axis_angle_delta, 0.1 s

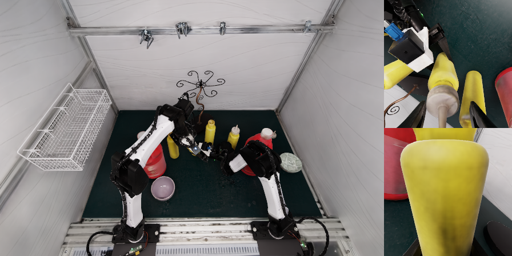R 390 40 82, 38 92 -7, 88 -34 34, 48. L 347 76 213, 18 -23 -96, -53 80 -29, 55. Camera -134 61 880, 64 -1 -76, -2 -100 0

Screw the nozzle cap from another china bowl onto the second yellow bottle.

right position: 0.2 0.0 0.5; rotation: 0.17 0.47 -0.87 0.8; gripper: 4.4
left position: -1.2 2.3 5.1; rotation: 0.06 -0.29 0.95 7.3; gripper: 5.6
